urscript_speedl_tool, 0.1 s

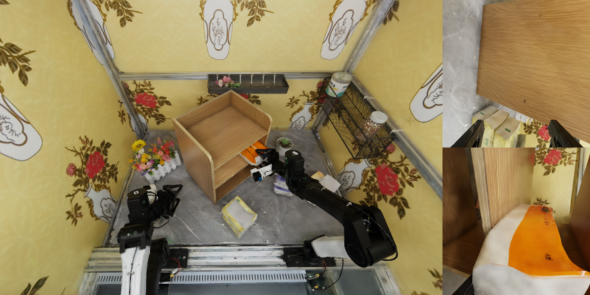R 172 694 510, -62 30 72, -20 -95 22, 65. L -179 697 326, 48 47 74, 25 -88 40, 68. Camera 902, -1 77 63, 100 1 0

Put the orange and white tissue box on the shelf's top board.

speedl(in_tool([0.008, 0.013, -0.027, 0.00, 0.00, 0.00]), a=5) # right
rq_move(186) # right
speedl(in_tool([0.000, 0.000, 0.000, 0.00, 0.00, 0.00]), a=5) # left
rq_move(59) # left
